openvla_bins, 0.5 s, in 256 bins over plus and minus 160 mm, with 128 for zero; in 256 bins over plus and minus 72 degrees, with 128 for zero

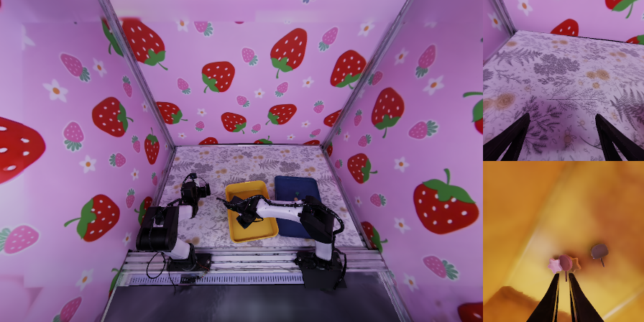R 21 319 851, -12 53 84, 73 -53 43, 15. L -248 145 946, -1 -35 94, 100 -10 -2, 93. Camera 889, 0 -63 -78

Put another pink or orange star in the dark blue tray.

128 128 128 128 128 128 28 128 128 128 128 128 128 255
